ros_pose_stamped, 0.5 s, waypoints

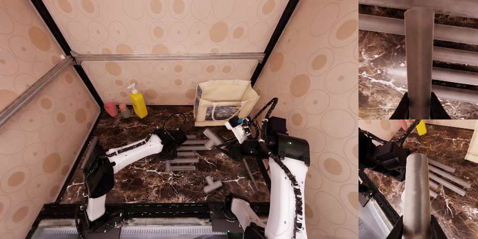R 196 -242 315, 47 62 -63, 56 -76 -34, 31. L 261 -4 93, 18 6 -98, 10 -99 -5, 26. Camera -55 -51 795, 64 -4 -77, -6 -100 1
right_pose: {position: {x: 0.1957, y: -0.2423, z: 0.3145}, orientation: {x: -0.876, y: -0.215, z: -0.333, w: 0.274}}
right_gripper: {position: 0.0312}
left_pose: {position: {x: 0.2606, y: -0.0036, z: 0.0930}, orientation: {x: -0.994, y: -0.047, z: -0.093, w: 0.028}}
left_gripper: {position: 0.0261}

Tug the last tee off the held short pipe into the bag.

right_pose: {position: {x: 0.2678, y: -0.2839, z: 0.3452}, orientation: {x: -0.835, y: -0.192, z: -0.442, w: 0.265}}
right_gripper: {position: 0.0000}
left_pose: {position: {x: 0.2401, y: -0.0309, z: 0.1018}, orientation: {x: -0.975, y: 0.191, z: -0.111, w: -0.023}}
left_gripper: {position: 0.0000}
